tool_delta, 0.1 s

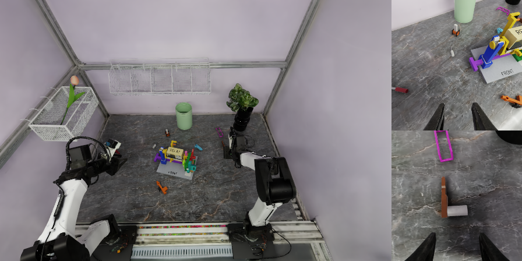R 203 841 533, -7 77 63, 100 3 8, 56. L -348 695 397, 40 62 68, 86 1 -52, 31. Camera 878, 0 77 63, 100 0 0

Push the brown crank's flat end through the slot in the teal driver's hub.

R510497504503511493501 L500500500500500500501
